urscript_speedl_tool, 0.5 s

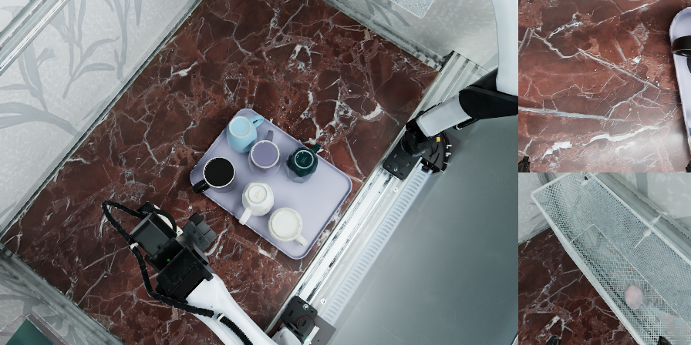R 274 599 571, -20 63 75, 96 -1 26, 56. L -181 865 25, -22 94 25, 75 0 66, 93. Camera 1040, -1 98 20, 100 1 0

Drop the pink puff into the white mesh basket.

halt
